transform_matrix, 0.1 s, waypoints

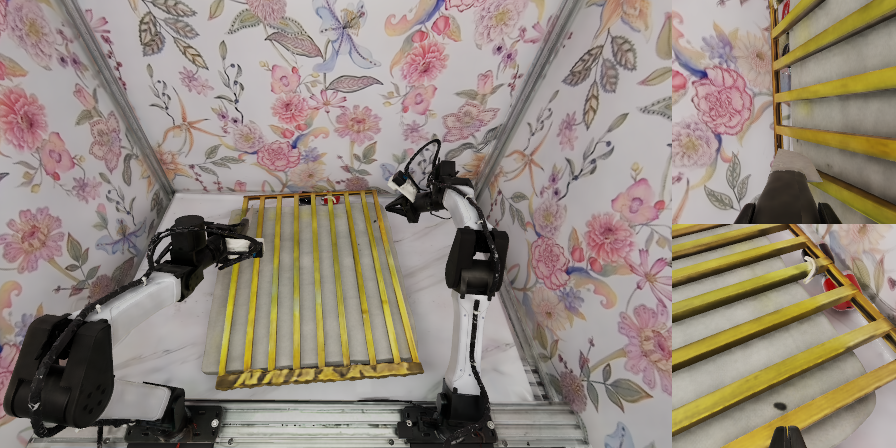R 547 -216 147, 30 79 -53, 93 -36 0, 0. L 413 205 186, 84 -36 -42, -45 -1 -89, 33. Camera -126 -41 842, 66 -1 -75, 0 -100 1
right matrix: 0.195 0.933 0.302 0.547 0.497 -0.359 0.790 -0.216 0.845 -0.004 -0.534 0.147; gripper: 0.000
left matrix: -0.311 -0.452 0.836 0.413 -0.935 -0.015 -0.355 0.205 0.173 -0.892 -0.418 0.186; gripper: 0.033

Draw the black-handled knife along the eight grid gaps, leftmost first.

right matrix: 0.217 0.929 0.300 0.551 0.500 -0.370 0.783 -0.218 0.838 -0.020 -0.545 0.132
left matrix: -0.306 -0.416 0.857 0.417 -0.939 -0.017 -0.344 0.207 0.158 -0.909 -0.385 0.193; gripper: 0.000
